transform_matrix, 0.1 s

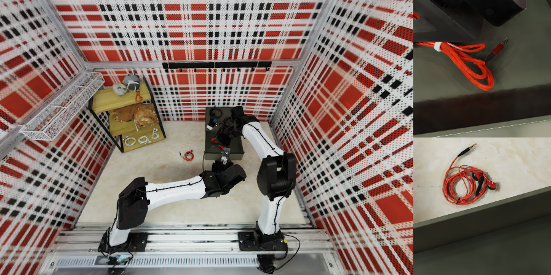R 433 -109 189, 19 68 -71, 96 -28 -1, 34. L 313 -152 173, 89 -15 -44, -17 -99 -1, 28. Camera -51 -69 794, 64 0 -77, -1 -100 -1
right matrix: 0.211 0.959 0.191 0.433 0.675 -0.284 0.681 -0.109 0.707 -0.015 -0.707 0.189; gripper: 0.034
left matrix: 0.431 -0.172 0.886 0.313 -0.088 -0.985 -0.149 -0.152 0.898 -0.014 -0.440 0.173; gripper: 0.028

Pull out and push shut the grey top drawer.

right matrix: 0.211 0.959 0.189 0.432 0.676 -0.282 0.680 -0.109 0.706 -0.016 -0.708 0.188; gripper: 0.054
left matrix: 0.434 -0.172 0.885 0.315 -0.089 -0.985 -0.147 -0.150 0.897 -0.015 -0.442 0.174; gripper: 0.000
